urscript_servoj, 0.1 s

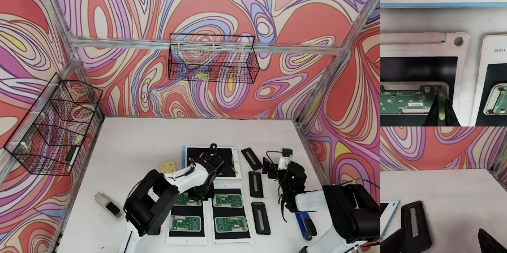R joints 2 97 25 53 4 3, 413 -308 95, 94 -5 -33, -6 -100 -2, 91. L joints -45 118 83 -53 -1 -42, 273 36 24, 1 0 -100, -4 -100 0, 7. Camera -87 114 894, 66 -4 -75, -3 -100 3
servoj([0.0362, 1.6952, 0.4335, 0.9335, 0.0699, 0.0542]) # right
rq_move(0) # right
servoj([-0.7904, 2.0620, 1.4460, -0.9316, -0.0098, -0.7348]) # left
rq_move(236) # left

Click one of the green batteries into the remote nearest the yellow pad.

servoj([-0.7906, 2.1277, 1.4152, -0.9418, -0.0057, -0.7351]) # left
rq_move(255) # left
